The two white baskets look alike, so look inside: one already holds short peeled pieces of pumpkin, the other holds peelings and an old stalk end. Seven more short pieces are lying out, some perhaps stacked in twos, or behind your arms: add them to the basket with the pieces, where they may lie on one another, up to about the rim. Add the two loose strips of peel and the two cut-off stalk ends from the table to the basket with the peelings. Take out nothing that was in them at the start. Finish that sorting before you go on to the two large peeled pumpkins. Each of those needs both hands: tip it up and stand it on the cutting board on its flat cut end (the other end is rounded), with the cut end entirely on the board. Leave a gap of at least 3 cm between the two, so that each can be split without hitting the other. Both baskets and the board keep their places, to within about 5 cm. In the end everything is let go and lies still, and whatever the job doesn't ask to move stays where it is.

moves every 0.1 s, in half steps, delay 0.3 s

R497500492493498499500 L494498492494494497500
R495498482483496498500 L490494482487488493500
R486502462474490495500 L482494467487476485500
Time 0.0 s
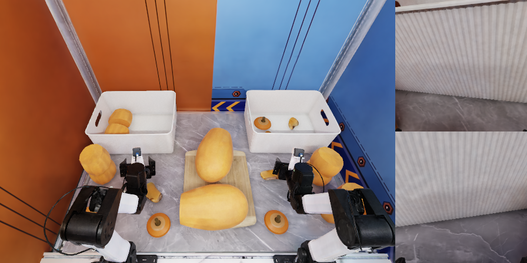C549 R599702382517536592598498482094 L436697381471528591595518525093

R479504450470486494500 L476492458488466478500
R474510443466482493462 L474496454488462475500
R471520437463482493462 L472502451485460475500
R471520434460480493480 L473498447486458476500
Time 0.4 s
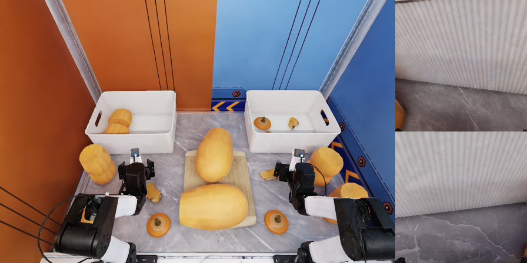C549 R599702379516541590599497484094 L434696378467534588594516529093

R472518433462480494500 L473496447488458478500
R474512432463480493500 L474494443488458478500
R472510430463478493500 L471494440487456479500
R472506424463478493500 L473494439488456481500
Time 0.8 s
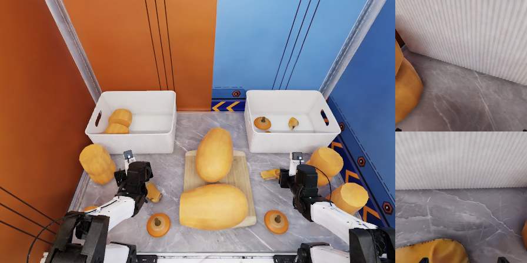C549 R595702370510553584599492493057 L431696371457544579589507544093

R475504422462478494500 L472492436488456481500
R475502416462476494500 L472492430488456481500
R474504410460476493500 L472490427488454481500
R473504403459474494500 L474488426490454482500
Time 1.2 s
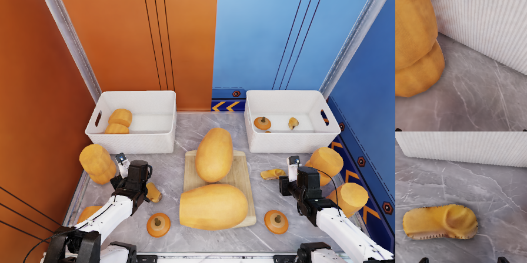C549 R591701360504565576599489504057 L428695364449553568580501560093

R474502399459474494500 L475488424488452483500
R478498395457472496500 L476488420488452483500
R479496390457472496500 L476486417488452483500
R479492387459470497500 L475484413488450486500
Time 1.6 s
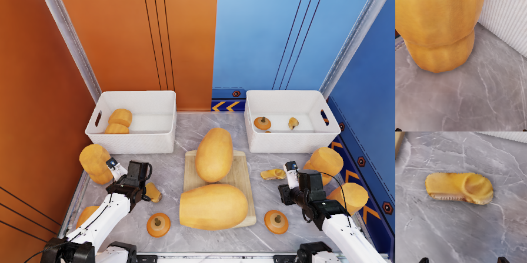C549 R588700350499574567598488515057 L425694356444561556568496573093

R479490385460468498500 L474484410488448486500
R481488389462470500500 L477484410487448488500
R481486392465470500500 L477484410487448488500
R486490418472478501500 L481488430488460492500
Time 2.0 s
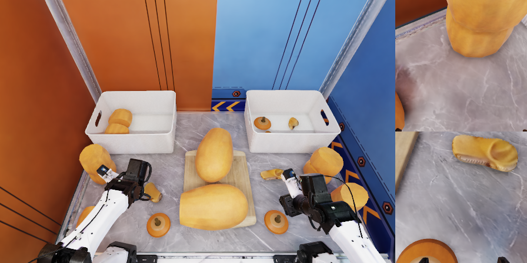C549 R585698334492585552595490531057 L423693345440570538549494587093

R491492425473480499500 L482490431488462492500
R492492432476482499500 L486490433487462491500
R493490444483484501500 L488490442488468492500
R493490461487490502500 L490488447487470493500
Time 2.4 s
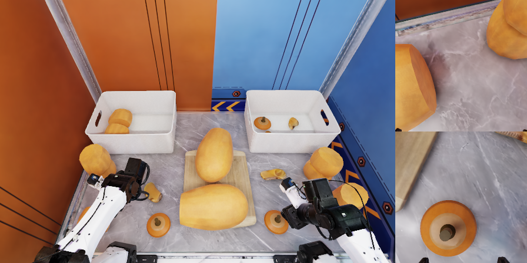C549 R582695322486591540590495543057 L420691336438575523529494596093

R498494473493494502500 L491492448489472495500
R498492482496496502500 L491490448487474496500
R497492486 L493490452487476496500
R497492489 L493490461489482498500
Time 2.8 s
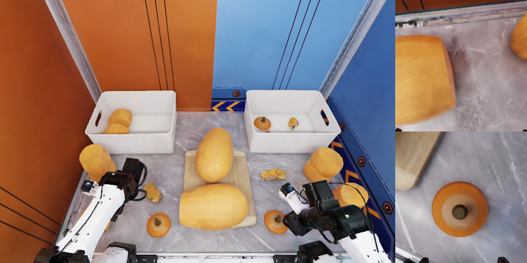C549 R582695316484593532587498548057 L419690330439578512514495599093

R497492489 L493490463490482499500
R498492490 L493490463490484499500
R498494493 L493490463489482498500
R498498496 L493488463489482498500
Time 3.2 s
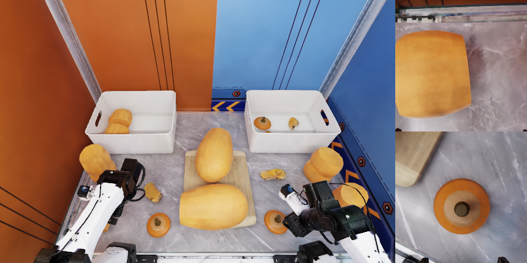C549 R582695315484594531587498549057 L418690326440580505505497600093

L495490468490486499500
L495490473490490499500
L495490476490494502500
L495490479490496502500
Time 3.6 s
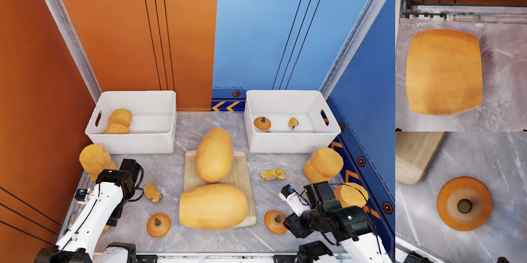C549 R581694314483594531587499550057 L418690323442581500498498600093

L497490480490496502500
L495490482492496503500
L495492485493498502500
L495494487
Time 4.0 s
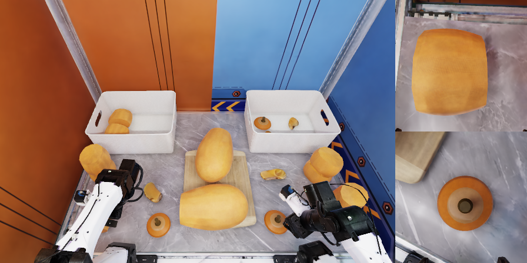C549 R581694314483594530587499550057 L418690322442582498496499600093

L497496492
L498496496
hold
hold
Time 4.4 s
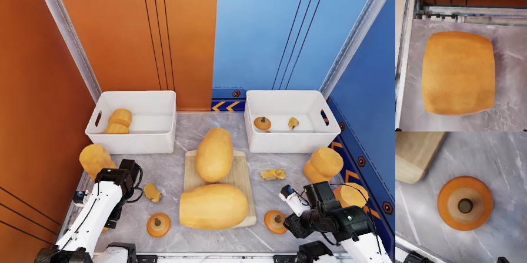C549 R581694314483594530587499550057 L418689321442581495494502600093

hold
hold
hold
hold
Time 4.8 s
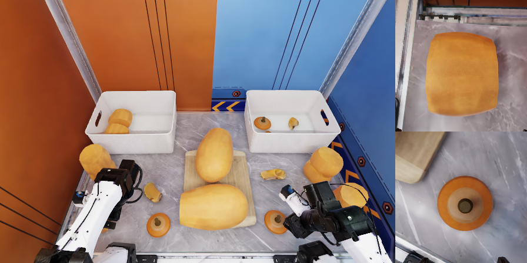C549 R581694314483594530587499550057 L418689320442581494494503600093

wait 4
R496510513501496501500 L495512506501504501500
R492520523504494501500 L489526509503508500500
R490548529504498501500 L482534508503506500500
R490576529500502500500 L479540502
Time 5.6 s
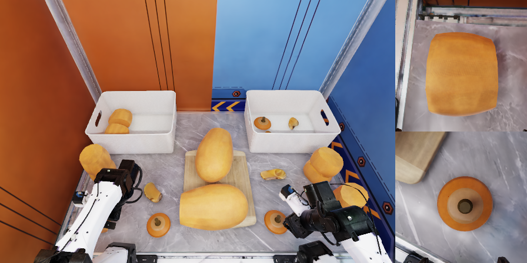C549 R581694314483594531587499550057 L418689320442581494494503600093

R495570523 L483532503
R495566523499504499500 L483534503
R492566523500504500500 L482536502
R492568520 L479542499
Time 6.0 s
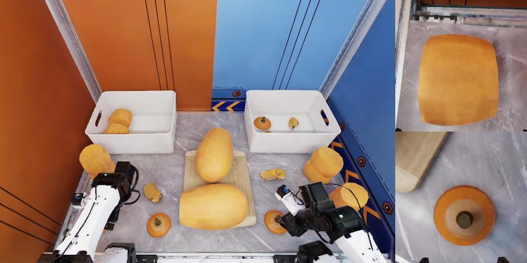C549 R580699317482593532585499552057 L415692320442581496495501600093

R495562517 L476544502
R496540519501504499500 L473546502
R498526514 L473544502499504501500
R500518508 L477540504
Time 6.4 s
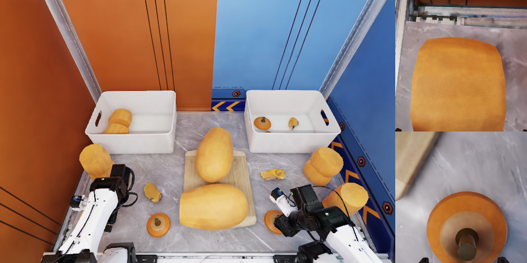C549 R578711319482594529585500552057 L412697320442582496495501600093

R504516501 L486530506
R507516496497504497460 L487528505
R508516494496504496460 L487528502
R507516493494504497463 L489530498
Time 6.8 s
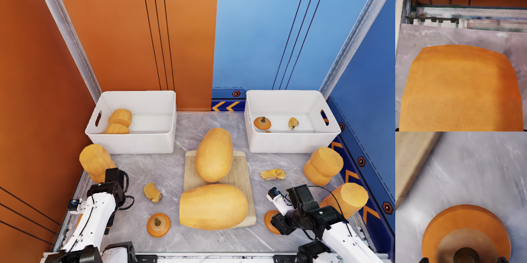C549 R577714322481593531585500552057 L408702320442581496495502600093

R508516491494504497483 L491530497
R507516490494502497488 L491530497496502499500
R507516490494502497488 L493526499
R505514489494502497488 L497522497497500497465
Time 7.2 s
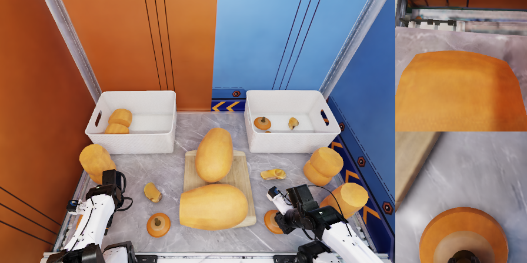C549 R577714323481593532586499552014 L406704320441581497495501600093

R507510490494502497490 L501518499499502499465
R507510490494502497490 L501518496499502499477
R507510490494502497490 L503518494497502497477
R505510489494502497490 L501518493497500497477
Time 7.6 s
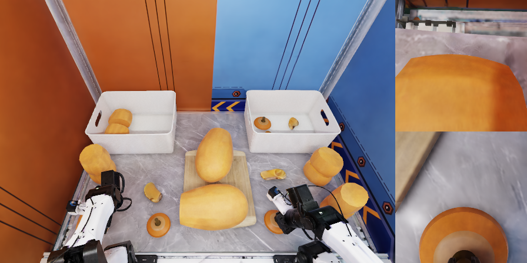C549 R577714323481593533586499551014 L405706320441581496495502600082

R507510490494502497490 L503518494
R507510490494502497490 L503518494
R507510490494502497490 L503518494
R505510489494502497490 L503518494
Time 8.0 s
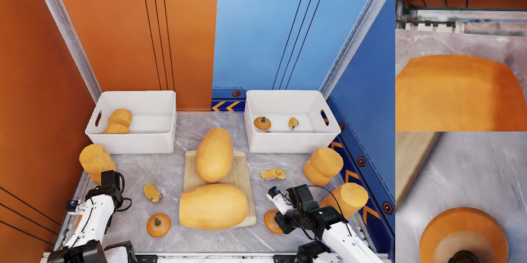C549 R577714323481593533586499551014 L405706320441581496496502600082

R505510489494502497490 L503518494
R505478489500500500490 L494480489497498506490
R504444490509500503490 L484444485498498514490
R509404503510504501490 L493406502502508513490
R511372524513506501490 L501372525505518510490
R518364560514514500490 L513362565512532508490
R525380578510518498490 L527372591516542507490
R531400590507520496490 L537394598513548504490
R533402599510518495490 L543408598511550502490
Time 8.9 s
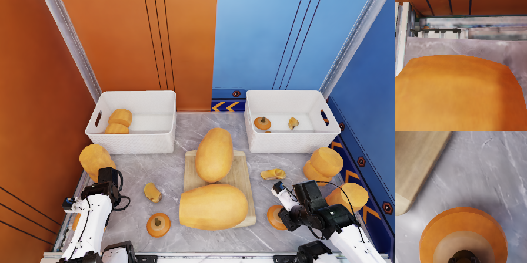C549 R578700325481591538587498548014 L406696320441581497500504600082

R533400605514518497490 L544412602511550502490
R535402609516518498490 L546406609516550504490
R536402608517520499490 L545402619519550506490
R537404609517520499490 L547400626521552506490
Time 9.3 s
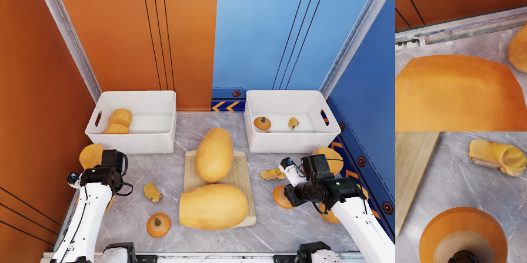C549 R582686339488591540593496537014 L413682333444582515525499597082

R534416598517518499490 L542406619523546508490
R533426588516518501490 L536410613524542506490
R529434577513516501490 L532414609527538506490
R529434577514516502490 L529414612530536506490
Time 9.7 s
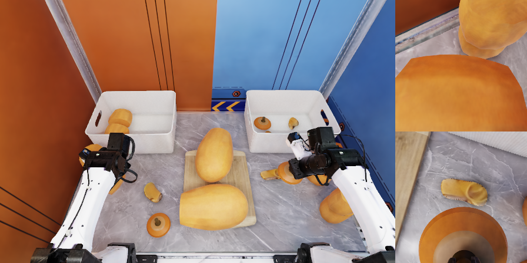C549 R588673357493589545596494527014 L421672348450582528548499588082

R529434577516516501490 L532410618533536506490
R529436574516516501490 L532406621536536506490
R531436575516516501490 L534404625537538507490
R532438577514518502490 L535400626538538506490
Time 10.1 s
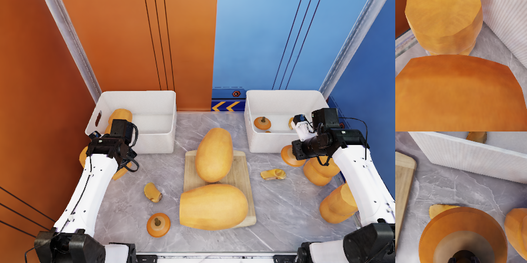C549 R591667368495587549598494520014 L425667357455582535562500578082

R534440575514518502490 L534400625538536506490
R534444575514518502490 L532398629541536506490
R535446577516518501490 L530396632544536506490
R527458553513512501490 L523406607543528504490
